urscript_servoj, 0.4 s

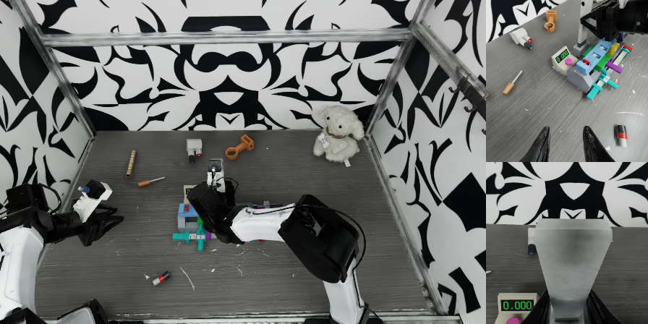R joints 54 113 67 16 50 24, 396 23 148, 95 0 -31, 0 -100 0, 35. L joints 28 61 48 -54 51 64, 248 281 197, 55 -61 -58, -75 -66 -1, 30. Camera -130 -47 861, 64 -1 -77, -1 -100 0
servoj([0.9480, 1.9774, 1.1675, 0.2830, 0.8795, 0.4174]) # right
rq_move(154) # right
servoj([0.4914, 1.0678, 0.8452, -0.9438, 0.8984, 1.1155]) # left
rq_move(170) # left

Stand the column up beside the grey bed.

servoj([0.9544, 2.0081, 1.1487, 0.3281, 0.8830, 0.4226]) # right
rq_move(191) # right
